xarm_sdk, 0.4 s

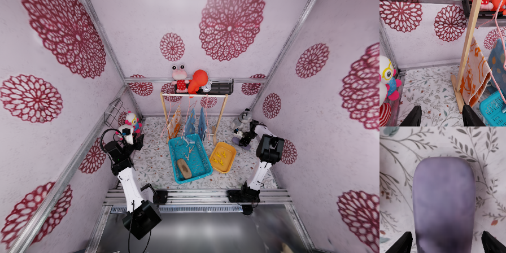R 404 -406 40, 12 13 -98, 77 -64 1, 77. L 298 378 301, 96 -20 -19, -20 -98 2, 49. Camera -112 56 891, 63 0 -77, 0 -100 0
right.set_servo_cartesian([404.3, -406.4, 40.4, 179.4, -10.4, 50.7])
right.set_gripper_position(704)
left.set_servo_cartesian([298.1, 377.5, 300.7, 174.0, -79.3, -5.9])
left.set_gripper_position(444)

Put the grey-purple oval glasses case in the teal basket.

right.set_servo_cartesian([402.3, -407.2, 24.2, 180.8, -9.2, 50.4])
right.set_gripper_position(655)
left.set_servo_cartesian([298.1, 377.5, 300.5, 173.8, -79.2, -5.6])
left.set_gripper_position(454)
